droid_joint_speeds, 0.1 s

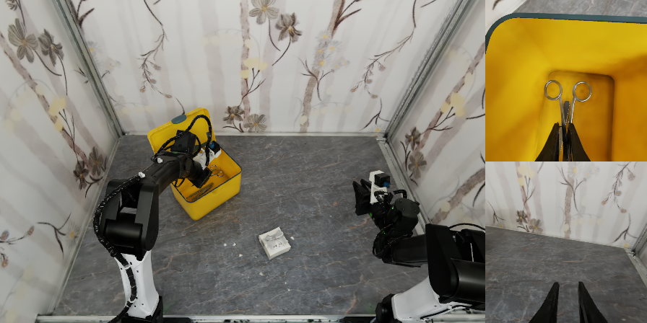R joints -10 88 18 64 -23 -4, 384 -304 146, 97 23 -12, 23 -97 3, 23. L joints -8 112 80 -28 16 31, 464 191 87, 43 -33 -84, -69 -72 -7, 11. Camera -137 79 879, 64 -1 -77, -1 -100 1

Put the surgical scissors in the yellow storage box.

[0.00, 0.00, 0.00, 0.00, 0.00, 0.00, 0.77, -0.01, 0.31, 0.09, -0.02, 0.01, 0.02, 1.00]
